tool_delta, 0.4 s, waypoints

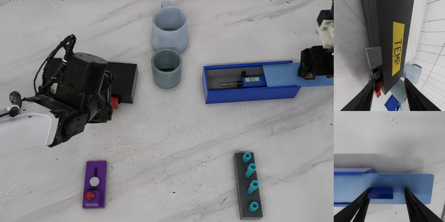R 345 645 452, -4 94 33, 100 2 7, 68. L -154 645 406, 7 71 70, 7 -70 71, 61. Camera 703, -1 88 47, 100 1 0

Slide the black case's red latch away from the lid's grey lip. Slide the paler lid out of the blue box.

R500521498499500499499 L498500500502499500499
